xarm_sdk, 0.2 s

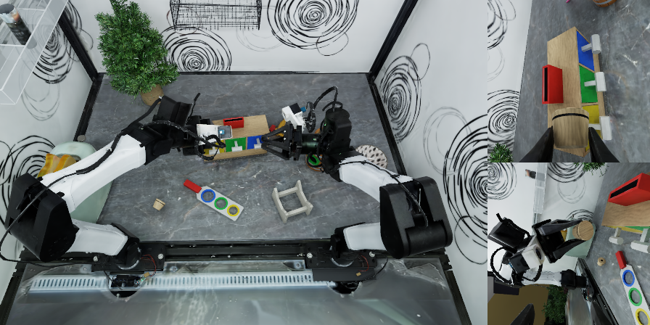R 253 -85 225, 9 99 -8, 20 -9 -98, 54. L 304 63 192, 53 -50 -68, -82 -10 -57, 33. Camera -199 -8 881, 51 -2 -86, -2 -100 1
right.set_servo_cartesian([252.8, -85.1, 224.8, -94.6, -11.9, -4.0])
right.set_gripper_position(485)
left.set_servo_cartesian([304.0, 63.1, 191.9, -140.4, -27.5, -103.7])
left.set_gripper_position(295)

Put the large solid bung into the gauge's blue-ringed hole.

right.set_servo_cartesian([252.6, -85.0, 224.8, -94.6, -11.9, -4.0])
right.set_gripper_position(492)
left.set_servo_cartesian([269.3, -8.7, 230.4, -130.1, -50.7, -117.4])
left.set_gripper_position(201)
